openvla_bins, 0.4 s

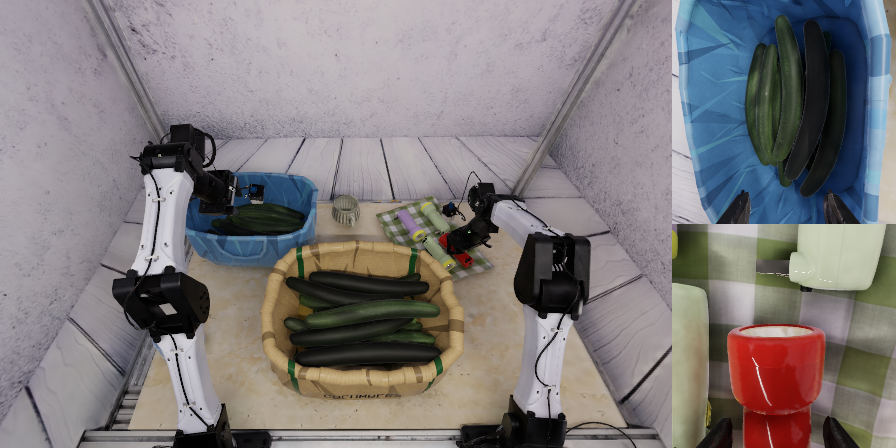R 377 72 952, -10 48 87, 90 -33 29, 48. L -251 -52 770, 25 24 94, -7 97 -23, 39. Camera 803, -1 -66 -75

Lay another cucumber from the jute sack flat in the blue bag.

128 128 128 128 128 128 139 128 128 128 128 128 128 115
